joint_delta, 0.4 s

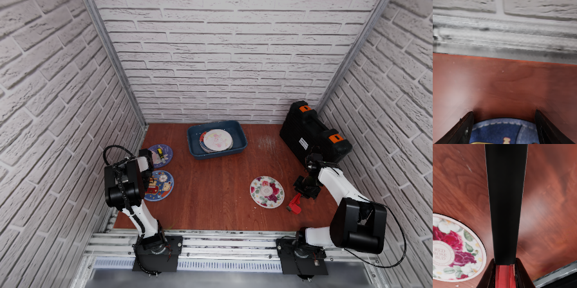R joints -10 79 51 -60 0 30, 220 -344 77, 2 -1 -100, -66 -76 -1, 21. L joints 17 104 56 -36 -29 -78, 277 474 14, -6 48 -87, 99 11 0, 70. Camera -127 59 886, 63 1 -78, 2 -100 1

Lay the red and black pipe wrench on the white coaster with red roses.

R783632570571502784479 L407497490464539435501
